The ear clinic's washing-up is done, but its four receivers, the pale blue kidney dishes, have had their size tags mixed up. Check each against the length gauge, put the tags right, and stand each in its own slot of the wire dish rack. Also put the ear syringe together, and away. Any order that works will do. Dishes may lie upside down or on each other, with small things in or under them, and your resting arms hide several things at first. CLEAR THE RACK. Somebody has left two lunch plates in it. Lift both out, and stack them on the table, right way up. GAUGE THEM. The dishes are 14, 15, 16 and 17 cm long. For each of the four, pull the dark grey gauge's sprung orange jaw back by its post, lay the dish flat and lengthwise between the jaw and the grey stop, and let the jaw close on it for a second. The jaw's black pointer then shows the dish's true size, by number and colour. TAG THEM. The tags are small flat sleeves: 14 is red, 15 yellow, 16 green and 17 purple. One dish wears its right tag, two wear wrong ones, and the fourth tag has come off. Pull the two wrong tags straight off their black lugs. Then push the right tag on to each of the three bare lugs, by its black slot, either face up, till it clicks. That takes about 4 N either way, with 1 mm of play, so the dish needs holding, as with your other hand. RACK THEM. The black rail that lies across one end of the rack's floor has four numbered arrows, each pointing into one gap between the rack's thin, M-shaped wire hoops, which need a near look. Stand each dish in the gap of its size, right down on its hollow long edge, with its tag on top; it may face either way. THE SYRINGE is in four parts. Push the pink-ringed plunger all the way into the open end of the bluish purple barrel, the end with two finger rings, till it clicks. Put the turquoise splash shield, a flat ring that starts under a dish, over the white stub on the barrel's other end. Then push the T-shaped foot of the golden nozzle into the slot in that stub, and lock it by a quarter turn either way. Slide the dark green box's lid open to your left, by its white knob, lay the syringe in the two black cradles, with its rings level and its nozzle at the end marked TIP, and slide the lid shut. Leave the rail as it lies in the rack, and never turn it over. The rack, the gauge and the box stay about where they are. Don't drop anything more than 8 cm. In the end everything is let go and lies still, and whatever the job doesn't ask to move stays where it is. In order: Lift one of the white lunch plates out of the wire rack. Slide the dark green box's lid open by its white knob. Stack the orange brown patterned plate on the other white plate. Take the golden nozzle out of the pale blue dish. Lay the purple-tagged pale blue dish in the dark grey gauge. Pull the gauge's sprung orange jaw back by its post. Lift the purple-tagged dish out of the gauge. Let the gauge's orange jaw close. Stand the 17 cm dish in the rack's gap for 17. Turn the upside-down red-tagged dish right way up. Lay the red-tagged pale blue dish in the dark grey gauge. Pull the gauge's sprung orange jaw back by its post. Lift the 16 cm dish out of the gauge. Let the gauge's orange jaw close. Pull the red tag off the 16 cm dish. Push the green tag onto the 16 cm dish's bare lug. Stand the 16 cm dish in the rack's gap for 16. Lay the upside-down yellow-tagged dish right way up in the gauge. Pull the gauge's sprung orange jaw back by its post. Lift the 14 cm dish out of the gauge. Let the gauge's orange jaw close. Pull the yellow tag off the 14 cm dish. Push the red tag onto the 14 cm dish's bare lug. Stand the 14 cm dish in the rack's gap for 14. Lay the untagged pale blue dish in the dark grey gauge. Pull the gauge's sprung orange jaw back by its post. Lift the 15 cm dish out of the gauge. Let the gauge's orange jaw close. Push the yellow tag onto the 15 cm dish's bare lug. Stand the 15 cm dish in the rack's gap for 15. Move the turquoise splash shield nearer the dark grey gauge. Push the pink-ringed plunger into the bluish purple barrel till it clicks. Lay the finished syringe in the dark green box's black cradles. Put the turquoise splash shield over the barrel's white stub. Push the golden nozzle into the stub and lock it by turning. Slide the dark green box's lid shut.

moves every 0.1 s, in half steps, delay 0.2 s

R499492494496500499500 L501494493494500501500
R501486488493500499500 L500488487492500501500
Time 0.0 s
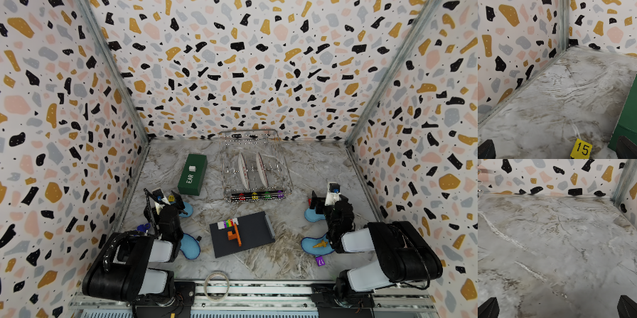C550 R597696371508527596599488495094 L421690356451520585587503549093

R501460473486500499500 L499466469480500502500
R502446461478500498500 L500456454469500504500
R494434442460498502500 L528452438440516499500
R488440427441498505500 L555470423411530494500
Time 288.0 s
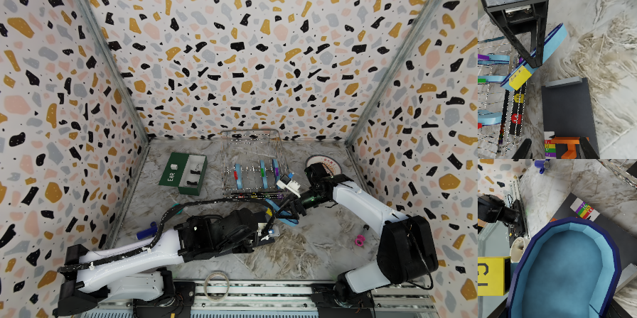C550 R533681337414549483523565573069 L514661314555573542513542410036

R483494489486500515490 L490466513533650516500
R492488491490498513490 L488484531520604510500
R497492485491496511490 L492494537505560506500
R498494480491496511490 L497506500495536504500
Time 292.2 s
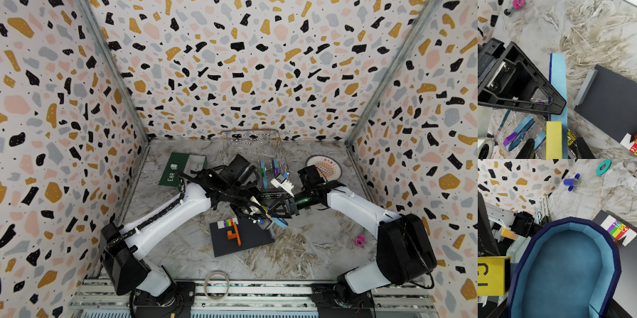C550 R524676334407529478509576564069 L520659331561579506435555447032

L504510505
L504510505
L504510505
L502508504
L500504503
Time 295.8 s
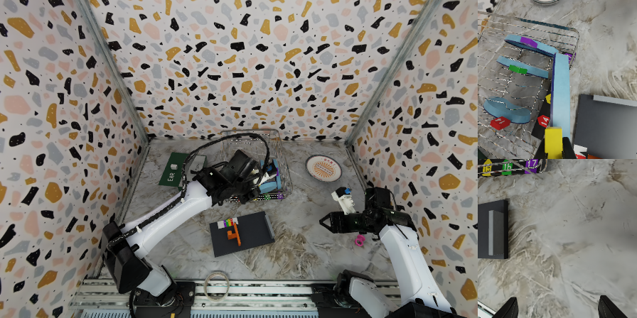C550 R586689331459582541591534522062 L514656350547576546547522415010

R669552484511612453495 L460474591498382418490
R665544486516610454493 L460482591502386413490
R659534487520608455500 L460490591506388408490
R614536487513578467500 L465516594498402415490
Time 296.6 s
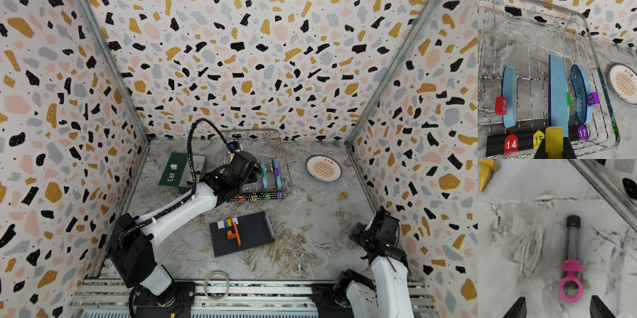C550 R624702323533579551582502443050 L508660372529559576591459497010

R516512495499510494500 L496512515497508500490
R515512494499508494500 L501498508503506502490
R515512494496508495500 L499494507505504504490
R512510494498506496500 L495494509505502504490
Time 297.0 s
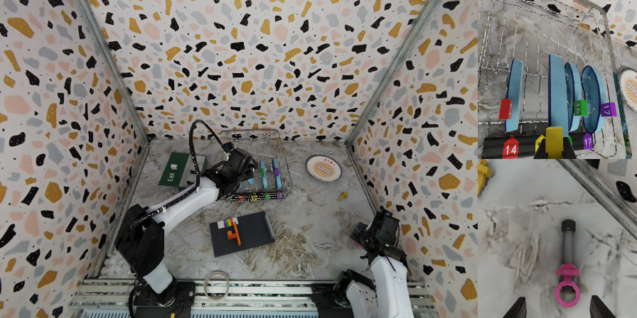C550 R625701324536578551581502441050 L506667376529564571589455504010

R510506497 L495494509505500504490
R506504499 L495494509506500502490
L495494509
L495494509
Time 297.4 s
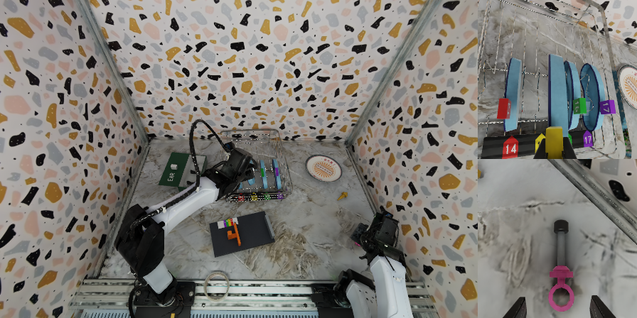C550 R627703323539578550579500438050 L507667376530564571590456502010

L497494508
L499496504
L500498503
hold
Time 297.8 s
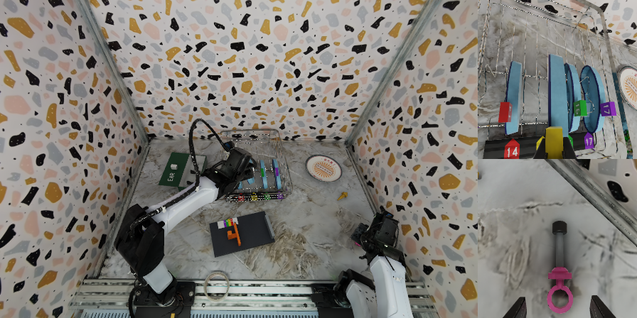C550 R627703323539577550579500438050 L506666377530563572590456501010

hold
hold
L498504499
L500504497
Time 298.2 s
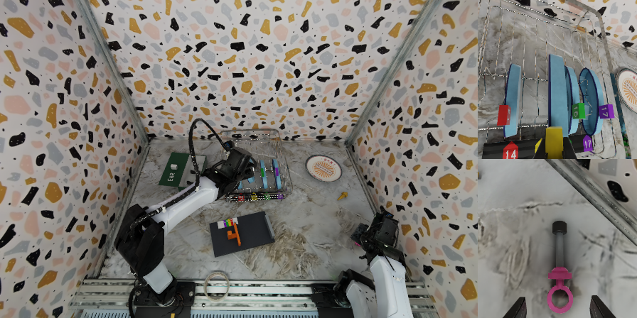C550 R627703323539577550579500438050 L506666377530562573590456501010

L500504497
L500504497
L500504497
L500504497
L499508507498500503490
L499512517497500508490
L500518533497500513490
L500516548499500517490
L498506549501500516490
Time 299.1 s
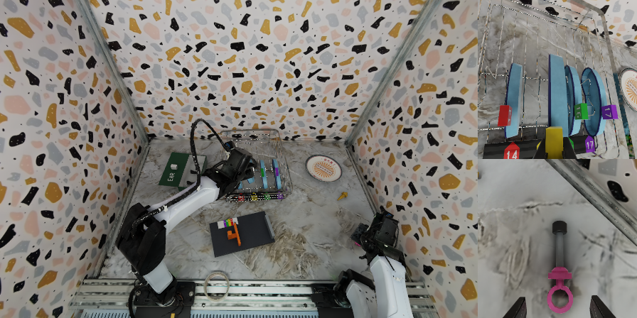C550 R627703323539578550579500438050 L507668378529563572590457502010

L497500540500500513490
L494494524499500507490
L494492511
L495492504
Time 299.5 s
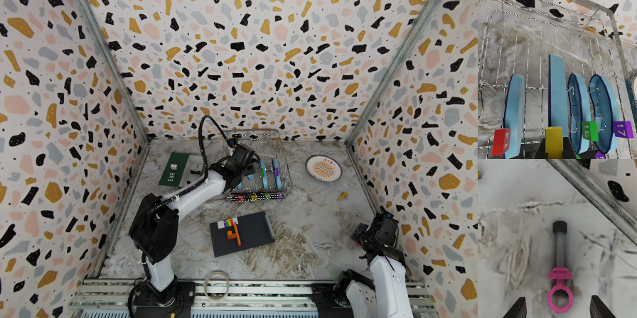C550 R627703323539578550579500438050 L507671385525565572593462502010

L495492504
L495492504
L495492504
L496494502
hold
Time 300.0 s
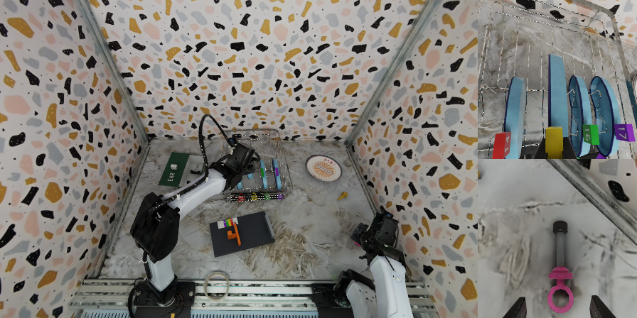C550 R627703323539578550579500438050 L507670386524565572593463502011

hold
hold
hold
hold
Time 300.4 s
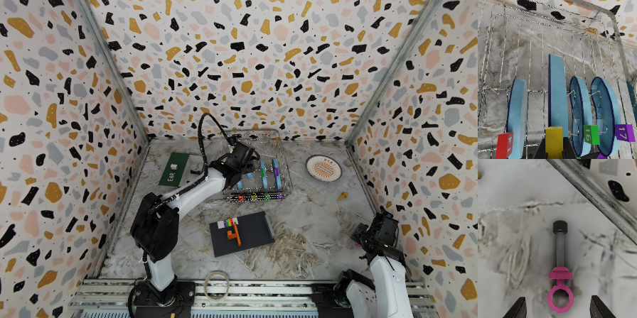C550 R627703323539578550579500438050 L507670386524565572593464502011

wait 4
L500504503502498501490
L499510504502498504490
L498518506
L501522506
L502522504
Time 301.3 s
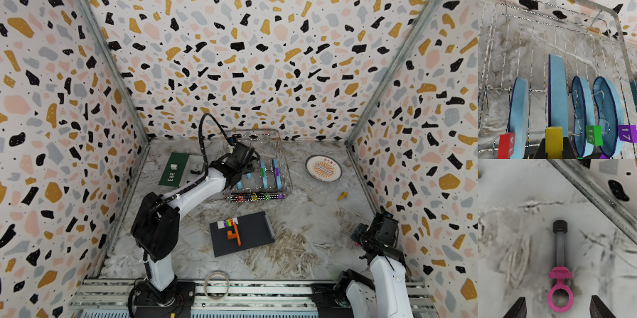C550 R627703323539578550579500438050 L506671386523566572594465503011

L500524503
L503532500501500508490
L505542496497498520490
L512544497497500523490
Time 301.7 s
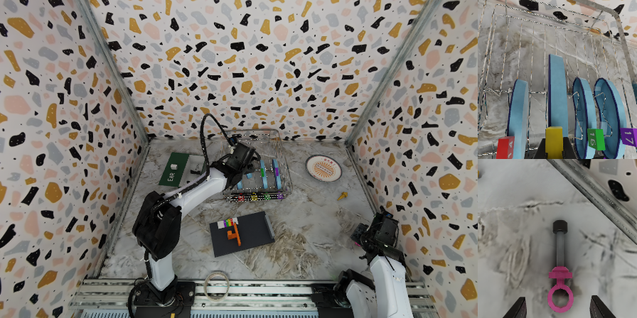C550 R627703323539578550579500438050 L507672387522565572594465502011

L519538495497500523490
L517520491498502516490
L510508490500502510490
L502502491501500506490
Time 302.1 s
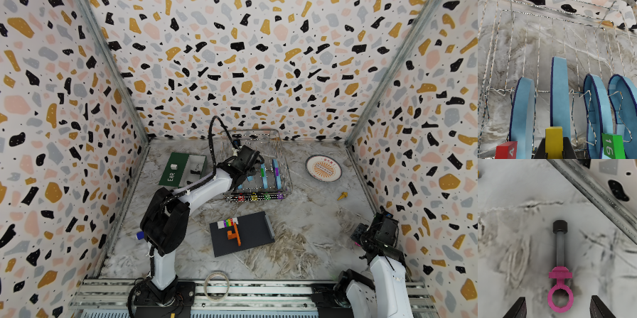C550 R627703323539578550579500438050 L508678388516568572597474504010

L502502491
L502502491
L502504491
L501504493
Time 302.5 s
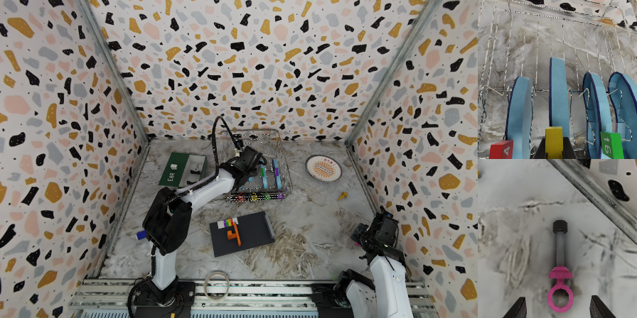C550 R627703323539578550579500438050 L509678388515568572597476503010

L501504493
L501504493
L499504494
L498504496
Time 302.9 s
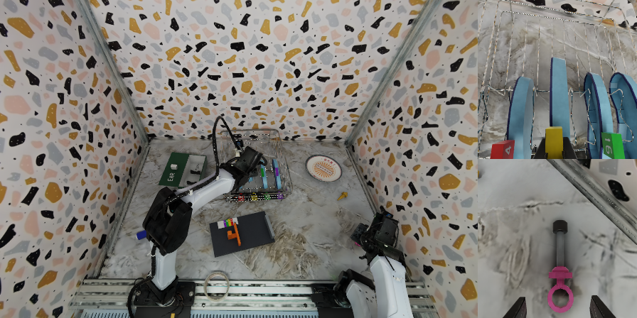C550 R627703323539578550579500438050 L508678388514568572597477503011

L498502496
L498504496
L498502496
L498504499
L500502497
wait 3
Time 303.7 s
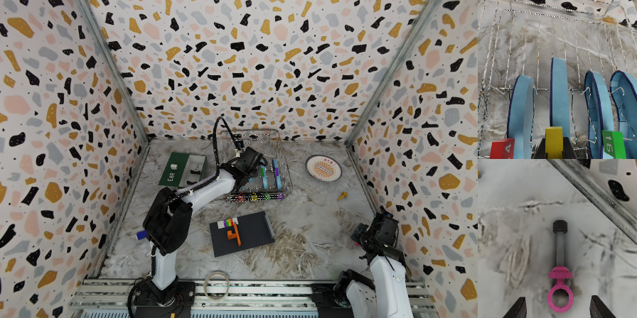C550 R627703323539578550579500438050 L508678387513568572597477503011

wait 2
L506508499
L511520499500500503490
L520534498502498504490
L527544498504498505490
L525550504
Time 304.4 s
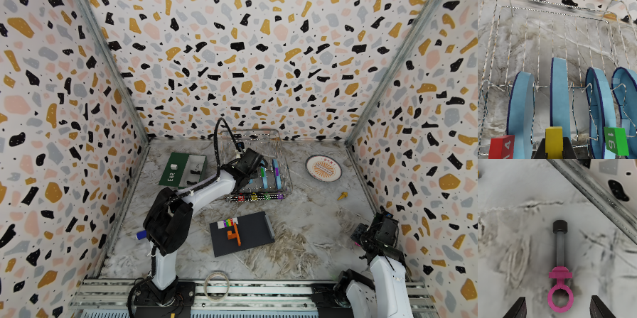C550 R627703323539578550579500438050 L509680386513569571598479503011

L520552510
L513546513501496498490
L511540511500496497490
L507528511
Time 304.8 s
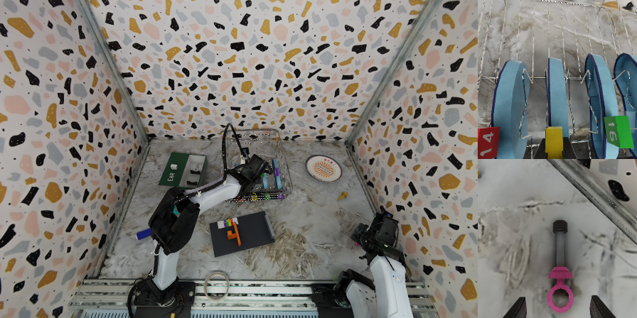C550 R627703323539578550579500438050 L512686384511570571598482502011

L507522511
L507518511
L507516511
L505516509
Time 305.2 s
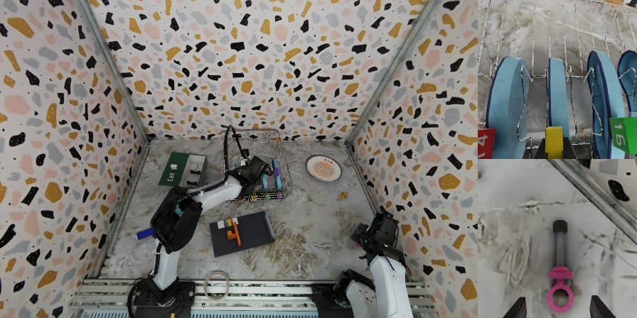C550 R627703323539578550579500438050 L512688384511570571598482502011

L505516509
L504514508501498498530
L504510505501498498530
L500510503500500500523
L498506499
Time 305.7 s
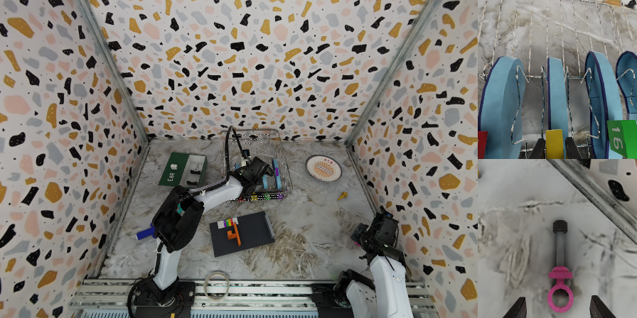C550 R627703323539578550579500438050 L514689385511569572598481503028

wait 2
L497488488
L495476481498500503500
L489452466495500504500
L483426454495498504500
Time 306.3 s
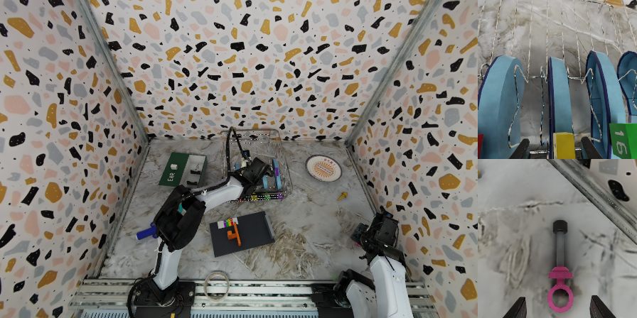C550 R627703323539578550579500438050 L514690385511569572598481503039

L445410437486484499500
L410400427478468493500
L361430425464444487508
L324466424452426483508
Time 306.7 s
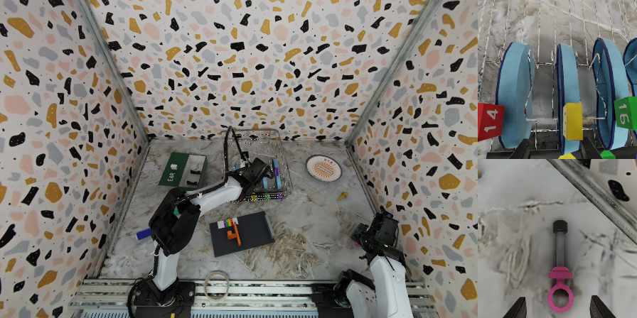C550 R627703323539578550579500438050 L510686379508574567598484507039

L308508427446416478510
L317532426445414473506
L332546423446418471508
L342552420448420469505
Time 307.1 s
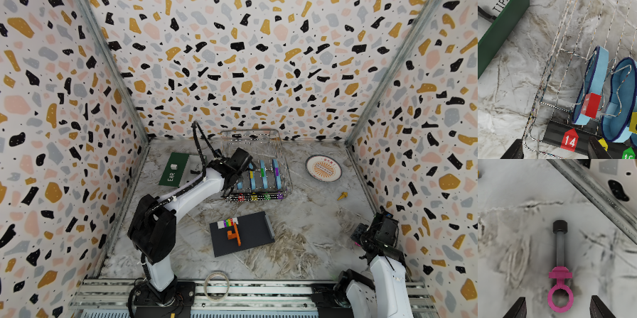C550 R627703323539578550579500438050 L486680372493584554588480544051

L348556425451424469508
L354560427452424468505
L366564434458430470507
L380568440462434471500
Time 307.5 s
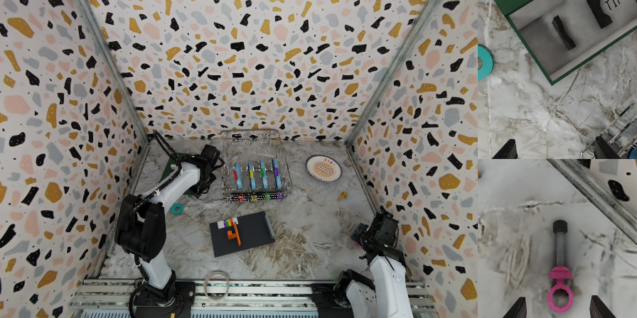C550 R627703323539578550579500438050 L459689367486595529557484580061

L412560450469454478500
L438552457473470486500
L475528468480486490500
L497512475486494492500
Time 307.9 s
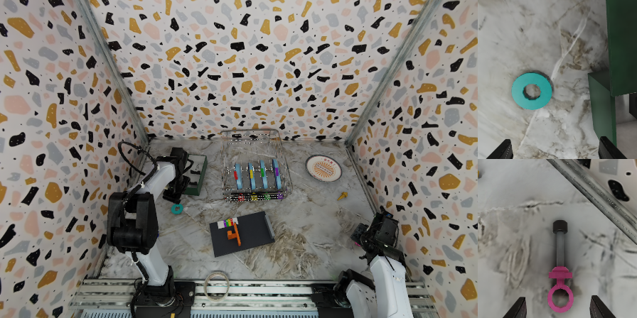C550 R627703323539578550579500438050 L437698362489599511525492596066

L508506476489498491500
L507504478489498494500
L506504476489498494500
L506504476488498493500
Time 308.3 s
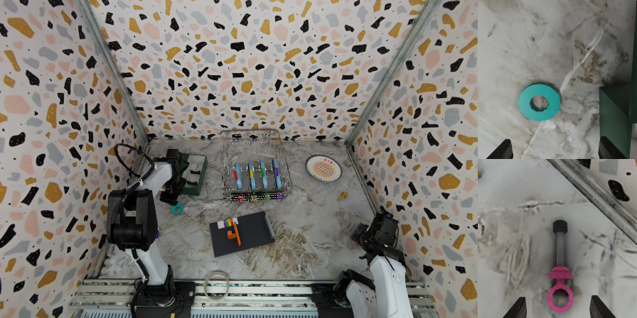C550 R627703323539578550579500438050 L435700362490599509522493597066

L506504476489498494500
L503502480491498495500
L501500486494498498500
L499500492
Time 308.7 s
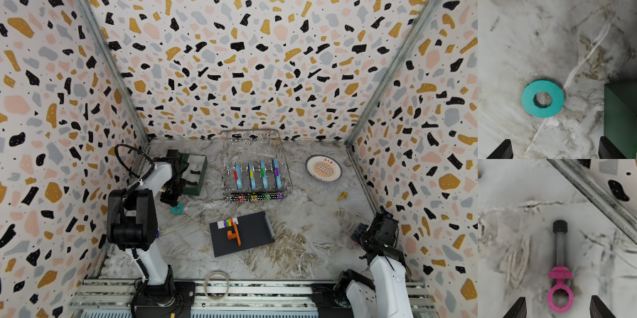C550 R627703323539578550579500438050 L435701360492599506522495598066

L498500496
hold
hold
hold
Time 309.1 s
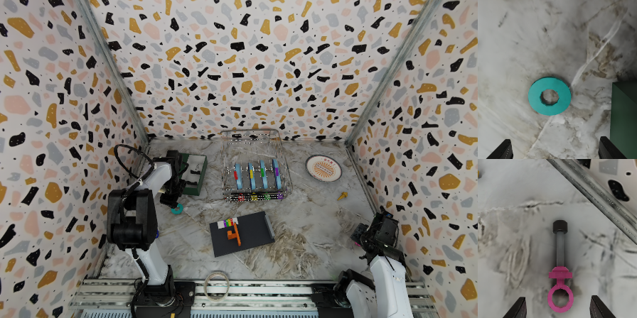C550 R627703323539578550579500438050 L435701359493600504521497598066

L496514502
L495528504504500501500
L491552505504502501500
L489568511510502500500
L491566518512502501500
L493556522512504501500
L497542520507504501500
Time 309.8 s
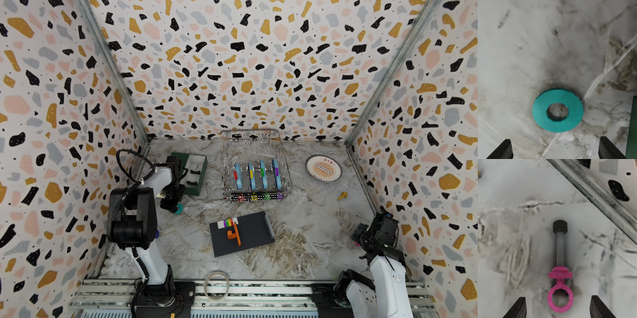C550 R627703323539578550579500438050 L434709356493600503519499598066

L497536510503504500500
L498524503
L500514503
L501504508
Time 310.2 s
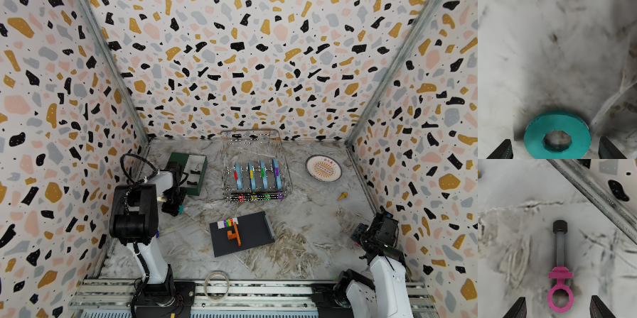C550 R627703323539578550579500438050 L433716356493600503519498598066

L501502508
L501502508
L501502508
L501502508
L501502508
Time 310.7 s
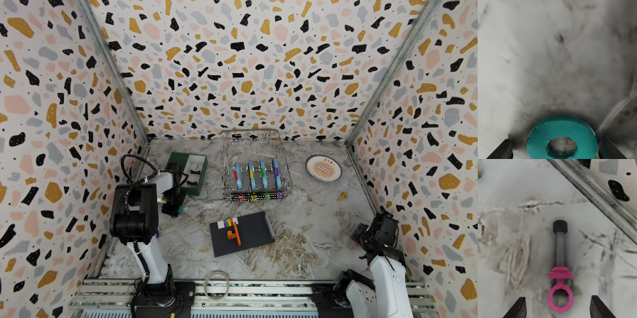C550 R627703323539578550579500438050 L433717356493600502519499598066

L501502508504502501478
L501502508504502501478
L501502506502502501488
L500502503502502501494
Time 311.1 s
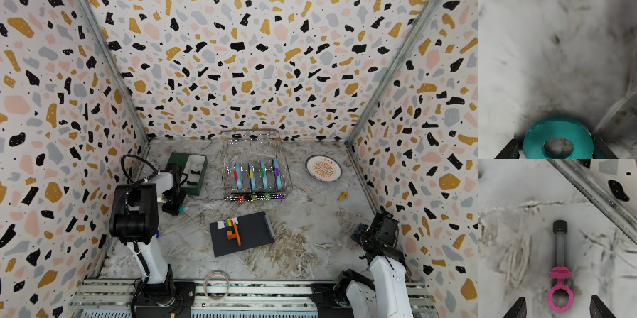C550 R627703323539578550579500438050 L433717356493600503520498598054

L500502503502502501494
L500502503502500501494
L502492501500500500504
L501484498
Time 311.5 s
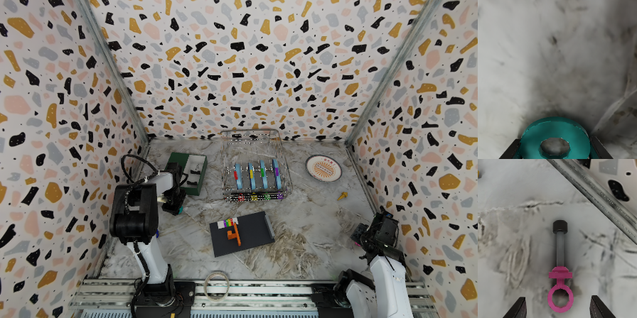C550 R627703323539578550579500438050 L433717357493600503520498598051

L501462493497500500500
L500440487494500501500
L500432497499500502500
L498428509504500501500
L499442507507500501500
L499458502
L500468497
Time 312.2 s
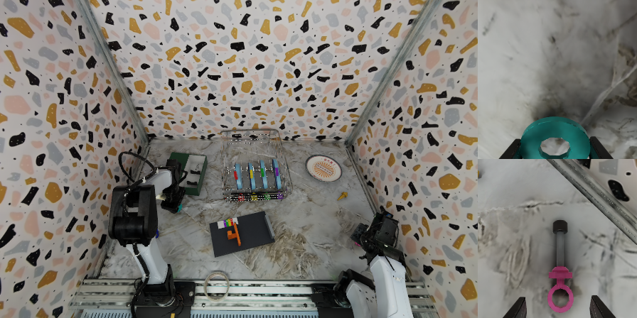C550 R627703323539578550579500438050 L433712357493600503520498598051

L500470497
L501470498
L501470498
L500474500
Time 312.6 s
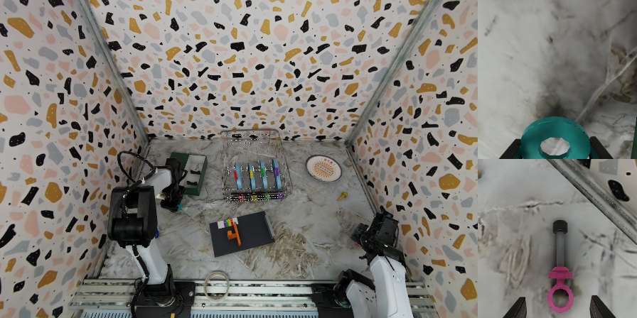C550 R627703323539578550579500438050 L433711357493600504520498598051

L499480504
L499490502
hold
hold
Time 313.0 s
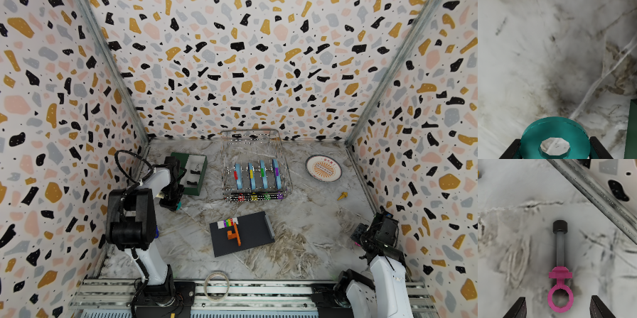C550 R627703323539578550579500438050 L433707357493600505521497598051

hold
hold
hold
hold
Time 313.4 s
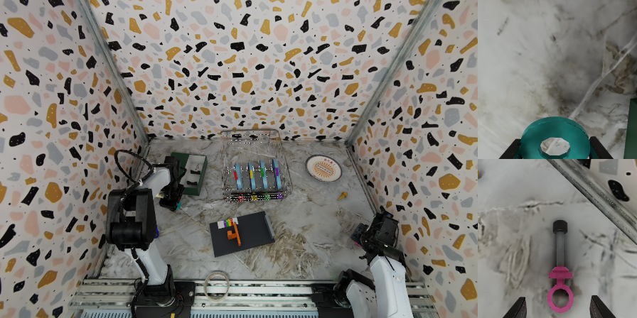C550 R627703323539578550579500438050 L433707357493600504521497598051

L516494495497508500500
L530484491497516500500
L571458477496540499500
L604434464496560499500
L631416455496578499500
L642412448494586498500
L650432447491590498500
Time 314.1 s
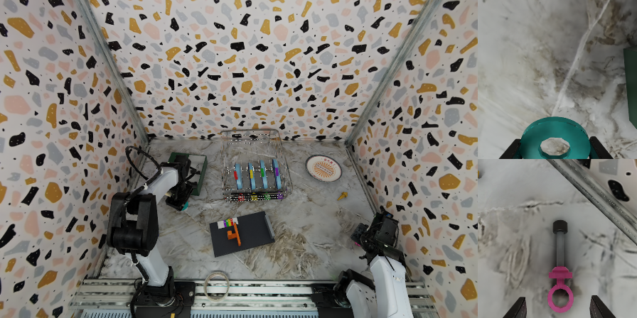C550 R627703323539578550579500438050 L445701354494600505541498591051

L656450446491594498500
L662476451493596499500
L667492458496598499500
L671508463496600502500
